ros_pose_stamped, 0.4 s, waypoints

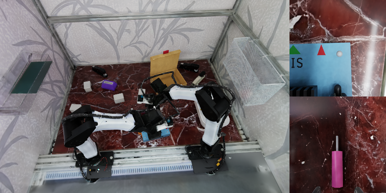R 276 4 50, 3 59 -81, 100 -5 1, 34. L 112 -55 57, 9 -49 -87, -99 -16 -1, 7. Camera -199 32 872, 57 -2 -82, -6 -100 -2
right_pose: {position: {x: 0.2758, y: 0.0039, z: 0.0496}, orientation: {x: -0.687, y: -0.658, z: -0.226, w: 0.212}}
right_gripper: {position: 0.0340}
left_pose: {position: {x: 0.1117, y: -0.0547, z: 0.0569}, orientation: {x: 0.735, y: -0.628, z: 0.199, w: 0.162}}
left_gripper: {position: 0.0072}

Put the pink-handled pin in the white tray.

right_pose: {position: {x: 0.2785, y: 0.0223, z: 0.0205}, orientation: {x: -0.689, y: -0.656, z: -0.228, w: 0.210}}
right_gripper: {position: 0.0332}
left_pose: {position: {x: 0.1292, y: 0.0353, z: 0.1038}, orientation: {x: 0.724, y: -0.640, z: 0.199, w: 0.164}}
left_gripper: {position: 0.0333}
